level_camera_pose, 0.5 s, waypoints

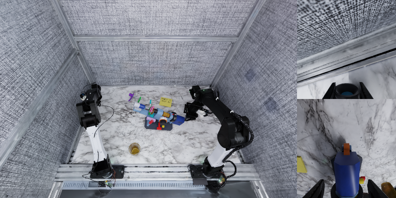R 260 741 451, -25 97 1, -9 -1 -100, 61. L -476 840 591, -57 82 4, 31 17 94, 34. Camera 878, 0 78 63, 100 0 0
R565685363475597501491499400061 L381710398443582504531517594034

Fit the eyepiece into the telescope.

R565685363475597501491499400062 L381704398442582506531515594020
